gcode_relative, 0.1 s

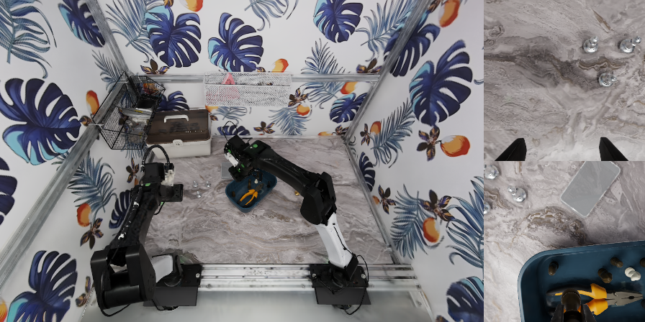R 365 68 153, 28 23 -93, 62 -78 0, 14. L 286 337 137, 49 0 -87, 0 -100 1, 60. Camera -140 47 875, 63 1 -78, 0 -100 -1

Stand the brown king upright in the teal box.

T1 G91 G1 X1.1 Y0.6 Z-10.5 A-0.2 B0.0 C-0.3 S0.0
T2 G91 G1 X0.0 Y0.0 Z0.0 A0.0 B0.0 C0.0 S60.1
